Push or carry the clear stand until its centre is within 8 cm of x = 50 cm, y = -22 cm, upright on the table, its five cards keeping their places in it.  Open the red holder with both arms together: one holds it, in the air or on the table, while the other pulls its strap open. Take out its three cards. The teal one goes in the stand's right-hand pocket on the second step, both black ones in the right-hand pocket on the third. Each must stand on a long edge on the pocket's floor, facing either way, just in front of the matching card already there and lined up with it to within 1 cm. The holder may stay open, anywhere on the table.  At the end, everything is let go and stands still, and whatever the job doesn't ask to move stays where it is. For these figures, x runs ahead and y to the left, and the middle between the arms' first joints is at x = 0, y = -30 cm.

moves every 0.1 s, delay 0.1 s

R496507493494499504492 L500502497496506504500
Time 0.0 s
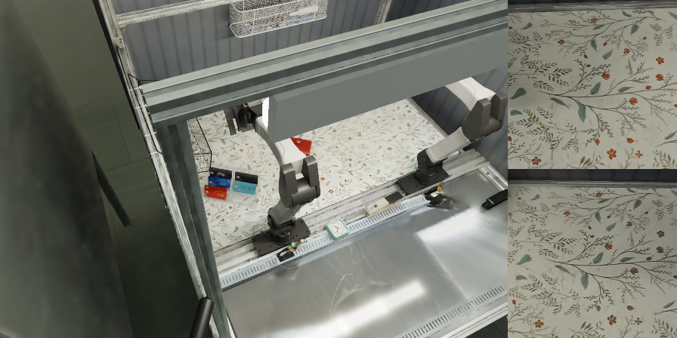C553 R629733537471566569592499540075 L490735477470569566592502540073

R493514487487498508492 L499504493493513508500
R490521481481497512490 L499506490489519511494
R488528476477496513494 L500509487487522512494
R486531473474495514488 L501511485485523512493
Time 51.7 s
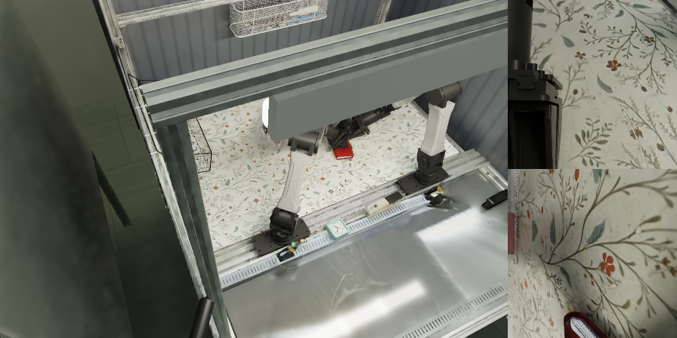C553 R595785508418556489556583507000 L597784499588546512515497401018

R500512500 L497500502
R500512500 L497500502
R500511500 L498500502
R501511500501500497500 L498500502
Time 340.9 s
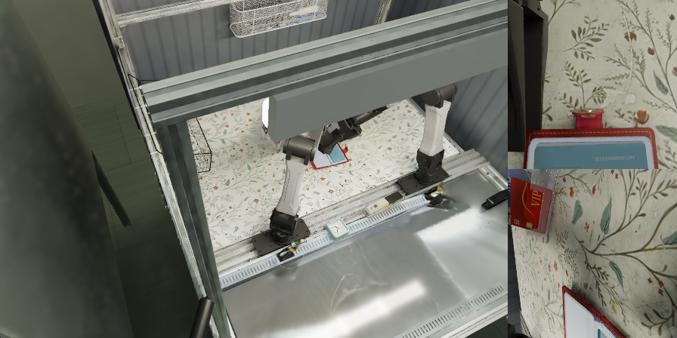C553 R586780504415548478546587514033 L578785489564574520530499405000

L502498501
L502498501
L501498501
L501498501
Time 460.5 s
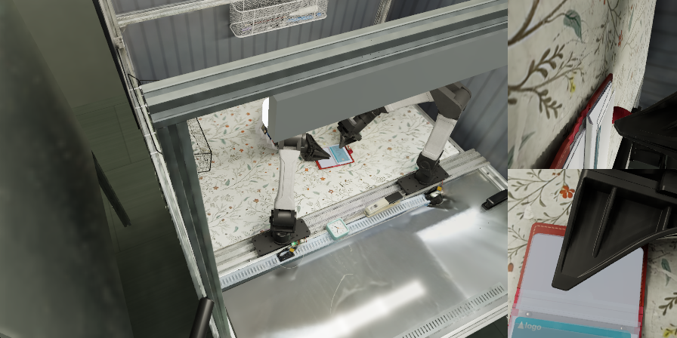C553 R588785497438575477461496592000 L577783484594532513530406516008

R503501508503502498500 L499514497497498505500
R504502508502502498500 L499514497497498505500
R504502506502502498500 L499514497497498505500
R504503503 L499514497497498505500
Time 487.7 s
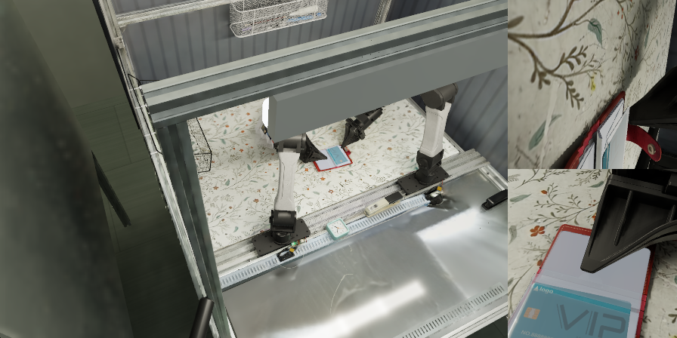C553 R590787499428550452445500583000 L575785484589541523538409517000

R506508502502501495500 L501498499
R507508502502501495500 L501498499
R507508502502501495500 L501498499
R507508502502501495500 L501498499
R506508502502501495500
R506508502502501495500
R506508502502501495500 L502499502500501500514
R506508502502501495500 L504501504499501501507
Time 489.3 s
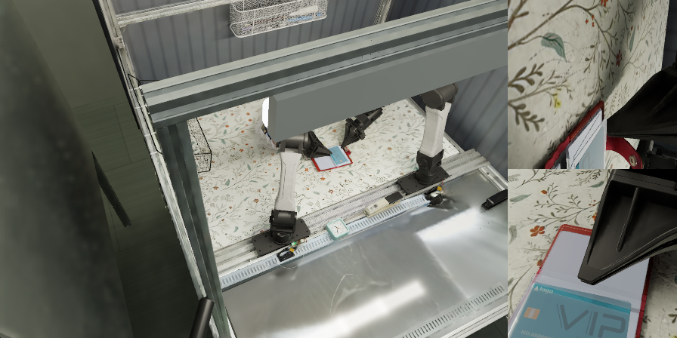C553 R590787499428550452445500583000 L578782487589541521539409514009

R506508502502501495500 L497515499496498503500
R506508502502501495500 L497514500497498503500
R507508502502501495500 L497513499497499503500
R507508502502501495500 L498512499497499502500
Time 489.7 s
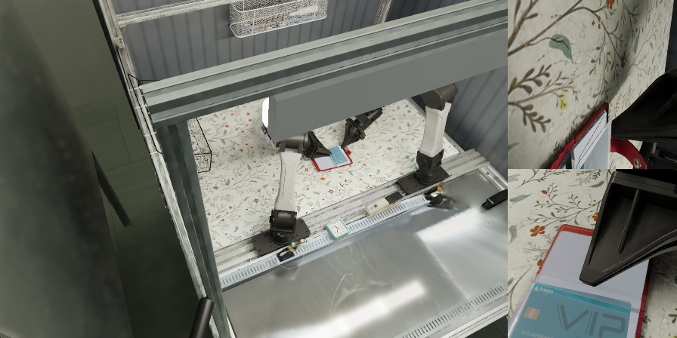C553 R590787499428550452445500583000 L578783487588543521540410516009

R507508502502501495500 L498508499
R506508502502501495500 L499504500
R506508502502501495500 L499502500
R506508502502501495500 L499502500
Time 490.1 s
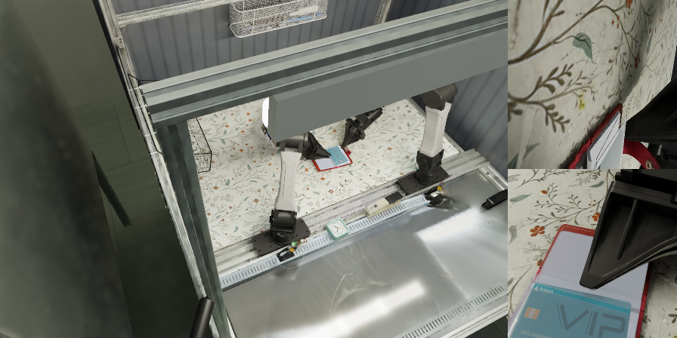C553 R590787499428550452445500583000 L578785487587544521541410517009

R507508502502501495500 L499502500
R507508502502501495500
R507508502502501495500
R506508502502501495500
R506508502502501495500
R506508502502501495500
R506508502502501495500
R506508502502501495500
R507508502502501495500 L500503499
R507508502502501495500 L500504499
R507508502502501495500 L500504499
R506508502502501495500 L500504499
R506508502502501495500 L501504498499500501500
R506508502502501495500 L503504497
R506508502502501495500 L505504496499501501500
R506508502502501495500 L507504495
R506508502502501495500 L509504494499502501500
R507508502502501495500 L511504493499503501500
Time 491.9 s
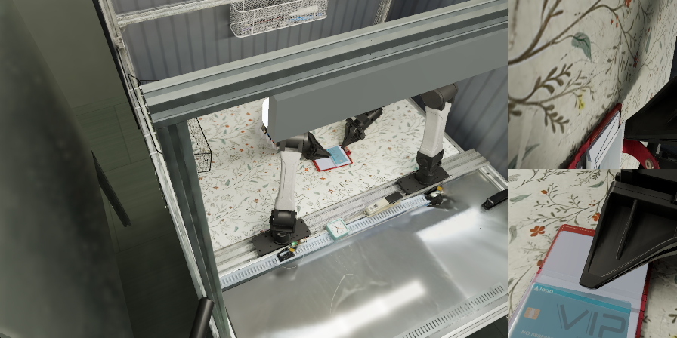C553 R590787499428550452445500583000 L578785487588543520540410517009

R507508502502501495500 L509504493499503501500
R507508502502501495500 L507504493
R506508502502501495500 L505504494
R506508502502501495500 L505504494
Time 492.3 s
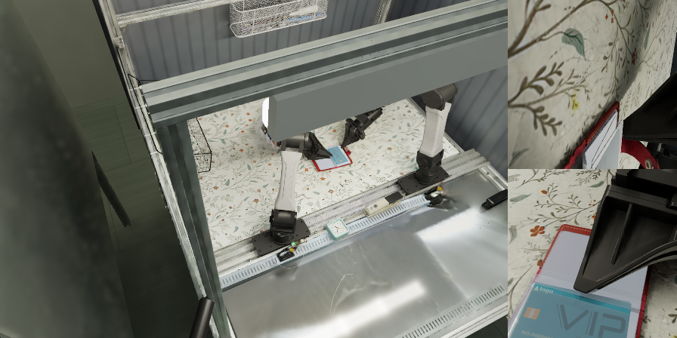C553 R590787499428550452445500583000 L579785486588543519541410515009

R506508502502501495500 L505504494
R506508502502501495500 L505504494
R507508502502501495500 L504504494
R507508502502501495500 L503503495
R507508502502501495500 L502503495
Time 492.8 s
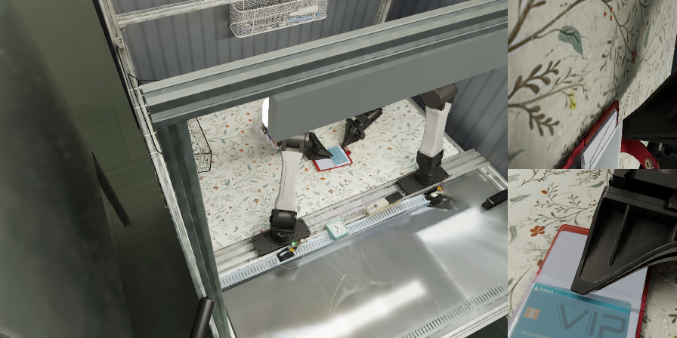C553 R590787499428550452445500583000 L580785486588543519541410515009

R506508502502501495500 L502503496
R506508502502501495500 L501503496
R506508502502501495500 L501503496
R506508502502501495500 L501503496
R507508502502501495500 L501503496
R507508502502501495500 L501503496
R506508502502501495500 L501503496
R506508502502501495500 L501503496
R506508502502501495500 L501503496
R506508502502501495500 L503503495
R506508502502501495500 L504503494
R507508502502501495500 L504503494
R507508502502501495500 L503503494
R507508502502501495500 L503503494497501501491
R506508502502501495500 L503503494497501501491
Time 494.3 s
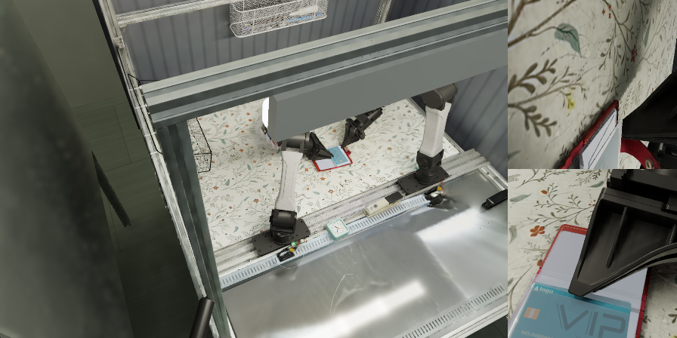C553 R590787499428550452445500583000 L580786486588544519542410515005

R506508502502501495500 L503500495
R506508502502501495500 L503499495
R506508502502501495500 L503499495
R506508502502501495500 L502499495
R507508502502501495500 L502499495
R507508502502501495500 L502499495
R507508502502501495500 L502499495
R506508502502501495500 L502499495
R506508502502501495500 L502499495
R506508502502501495500 L502499495
R506508502502501495500 L502499495
R507508502502501495500 L502499495
R506508502502501495500 L502499495
R506508502502501495500 L502499495
R506508502502501495500 L502499495
R507508502502501495500 L502499495
R507508502502501495500 L502499495
R507508502502501495500 L502499495
R506508502502501495500 L497498495498501498499
R506508502502501495500 L491497495499501497499
R506508502502501495500 L492497495499501497499
R506508502502501495500 L488496494499501496499
R506508502502501495500 L485496493498500495499
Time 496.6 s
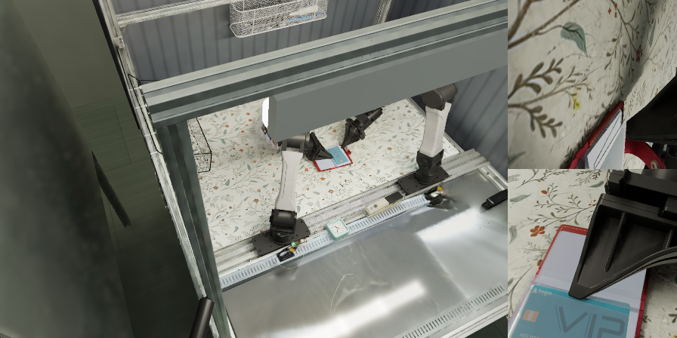C553 R591787498428550452445500583000 L581786486588545518543411514001

R506508502502501495500 L483496492498500495499
R507508502502501495500 L485496492497500495499
R507508502502501495500 L484496492498500496499
R507508502502501495500 L483496493498500497500
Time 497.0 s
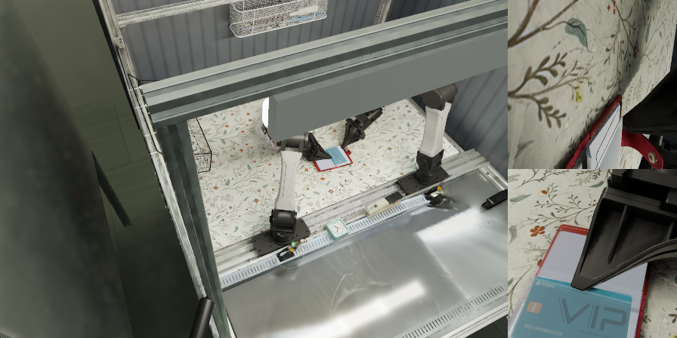C553 R591787498428550452445500583000 L579786485589542518540409514001

R506508502502501495500 L483496493498499497500
R506508502502501495500 L483496492498499497500
R506508502502501495500 L485496492497499497500
R506508502502501495500 L486496493497499497500
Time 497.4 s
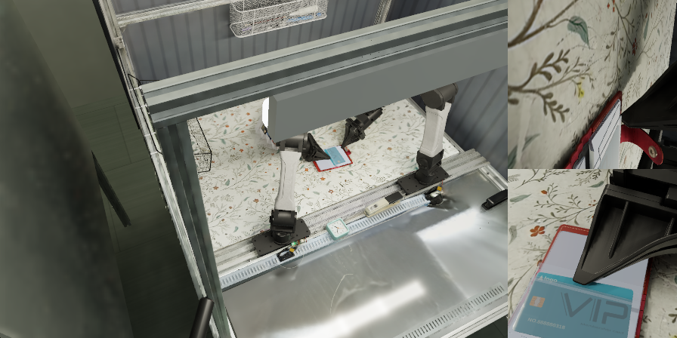C553 R591787498428550452445500583000 L578786484589541518539409512001

R506508502502501495500 L487496493496499498500
R506508502502501495500 L487496493496499498500
R507508502502501495500 L487496493496498498500
R507508502502501495500 L487496493496498498500
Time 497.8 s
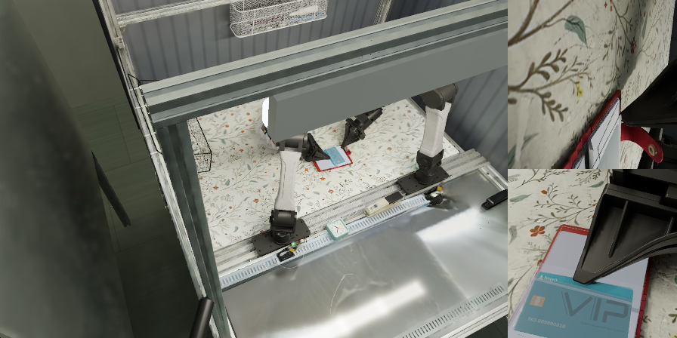C553 R591787498428550452445500583000 L578786484590541518539409511001

R507508501502500495500 L487496493495498498500
R507508502502501495500 L488496494496498498500
R506508503502501495500 L489496495496498498500
R507508503502501495500 L489496495496498499500
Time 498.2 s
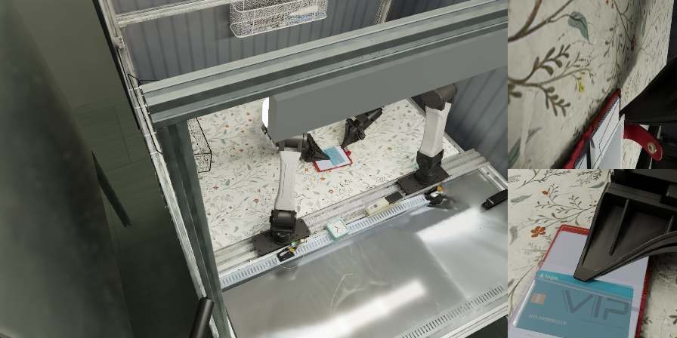C553 R590787498428550452444500583000 L577786484590540517539408511000

R507508503502501495500 L489497496496498499500
R507508503502501495500 L490497496497498499500
R507508503502501495500 L490496496497498499500
R507508503502501495500 L490496496497498499500
R507508503502501495500 L490496496497498499500
R507508503502501495500 L490497496497498499500
R507508503502501495500 L490496496497498499500
R507508503502501495500 L490497496497498499500
R507508503502501495500 L490497496496498499500
R507508503502501495500 L489496497497498499500
R507508503502501495500 L488496498498498499500
R507508503502501495500 L488496500499497499500
R507508503502501495500 L487495501500497499500
R507508503502501495500 L488496501499497499500
R507508503502501495500 L488496501499497499500
R507508503502501495500 L488496501499497499500
R507508503502501495500 L488496501499497499500
R507508503502501495500 L488496501499497499500
R507508503502501495500 L488496501499497499500
R507508503502501495500 L488496501499497499500
R507508503502501495500 L488496501499497499500
R507508503502501495500 L488496501499497499500
R507508503502501495500 L488496501499497499500
R507508503502501495500 L488496501499497499500
R507508503502501495500 L488496501499497499500
R507508503502501495500 L488496501499497499500
R507508503502501495500 L490497502499497499500
R507508503502501495500 L492498504499497499500
R507508503502501495500 L494499505499497499500
R507508503502501495500 L495499506499497499500
R507508503502501495500 L495499507499497499500
R507508503502501495500 L495500507499497499500
R507508503502501495500 L495499506500497499500
R507508503502501495500 L495499507
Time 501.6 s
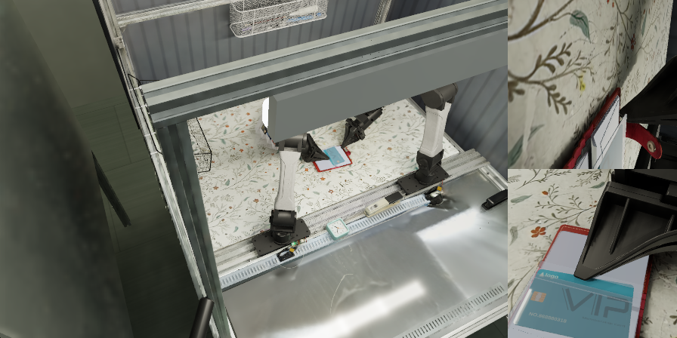C553 R590787498428550452444500583000 L577785484590540517538408512000

R507508503502501495500 L495499507
R507508503502501495500 L495499507
R507508503502501495500 L495499506
R507508503502501495500 L495500506
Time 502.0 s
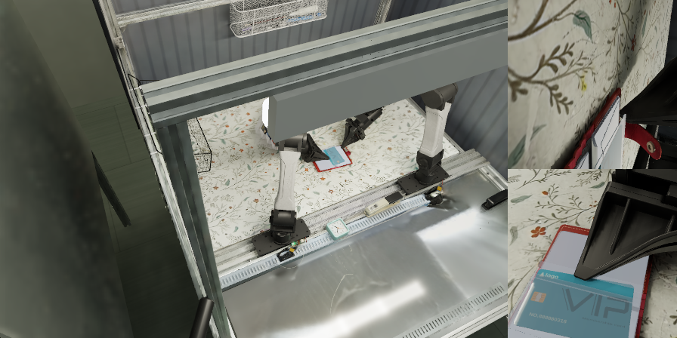C553 R590787498428550452444500583000 L577785484590539517537408513000

R507508503502501495500 L495500506
R507508503502501495500 L496500506
R507508503502501495500 L496500506
R507508503502501495500 L496500505
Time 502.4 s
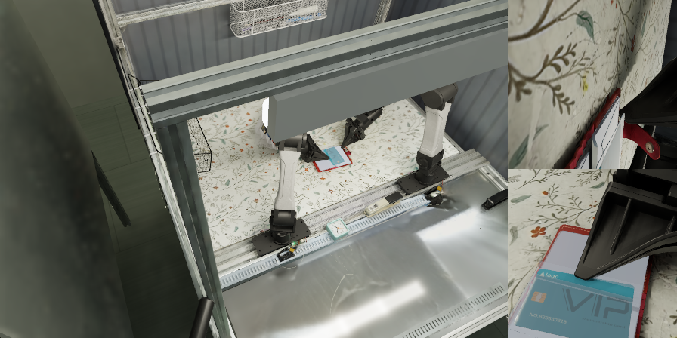C553 R590787498428550452444500583000 L577785484591538517536408514000

R507508503502501495500 L496500505
R507508503502501495500 L496500505
R507508503502501495500 L497500504
R507508503502501495500 L499500503
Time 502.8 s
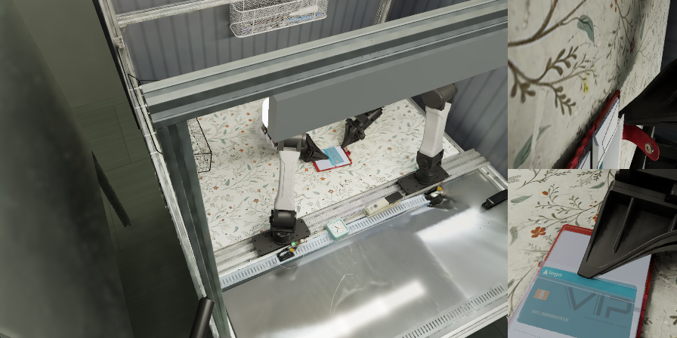C553 R590787498428549452444500583000 L576785484591538518536408514000

R507508503502501495500 L500500502
R507508503502501495500 L501500502
R507508503502501495500 L501500502
R507508503502501495500 L501500502
R507508503502501495500 L501500502
R507508503502501495500 L501500502
R507508503502501495500 L501500502
R507508503502501495500 L501499502
R507508503502501495500 L501500502
R507508503502501495500 L500499502
R507508503502501495500 L498499501
R507508503502501495500 L495499500
R507508503502501495500 L494499499
R507508503502501495500 L494499499
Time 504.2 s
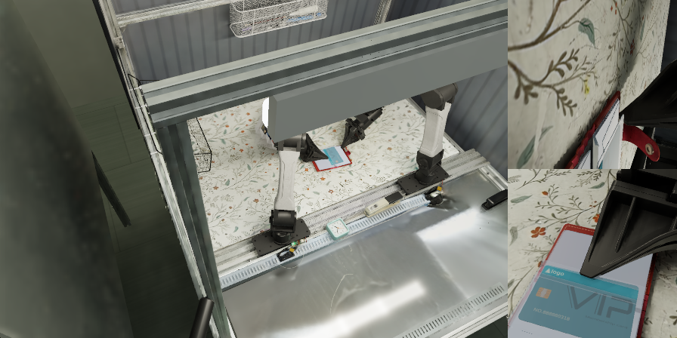C553 R590787498428549452444500583000 L575785484591538518536408513000

R507508503502501495500 L494499499
R507508503502501495500 L494499499
R507508503502501495500 L494499499
R507508503502501495500 L494499499
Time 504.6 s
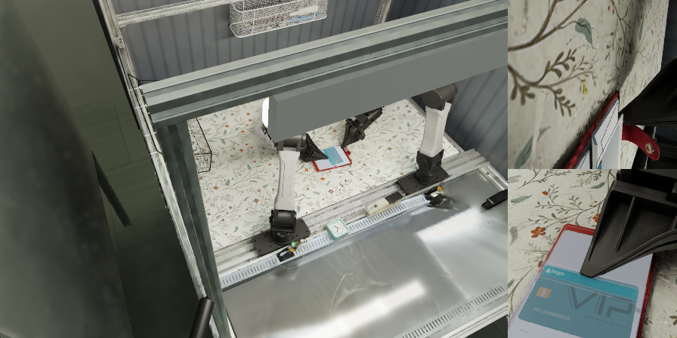C553 R590787498428549452444500583000 L575785484591538518536408512000

R507508503502501495500 L494499499
R507508503502501495500 L494499499
R507508503502501495500 L494499499
R507508503502501495500 L494499499
R507508503502501495500 L494499499
R507508503502501495500 L494499499
R507508503502501495500 L494499499
R507508503502501495500 L494499499
R507508503502501495500 L492499497497498500500
R507508503502501495500 L490500496495498501500
R507508503502501495500 L490500496495498501500
R507508503502501495500 L490500496495498501500
R507508503502501495500 L491500496495498500500
R507508503502501495500 L492500496495498500500
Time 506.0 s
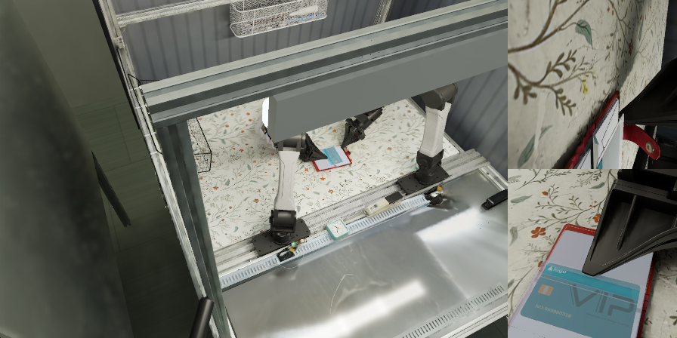C553 R590787498428549452444500583000 L575785484591538519536408512000

R507508503502501495500 L493500495495498500500
R507508503502501495500 L493500495495498500500
R507508503502501495500 L494500495495498500500
R507508503502501495500 L495500495495499500500
